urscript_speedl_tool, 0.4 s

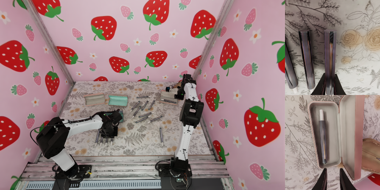R 301 805 671, -13 93 34, 28 -29 92, 23. L -188 864 349, 2 100 3, 100 -2 4, 14. Camera 893, 2 76 65, 100 -3 0

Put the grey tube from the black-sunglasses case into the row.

speedl(in_tool([0.000, -0.002, -0.001, 0.00, 0.00, 0.00]), a=5) # right
rq_move(195) # right
speedl(in_tool([-0.001, 0.001, -0.001, 0.01, 0.00, 0.00]), a=5) # left
rq_move(255) # left
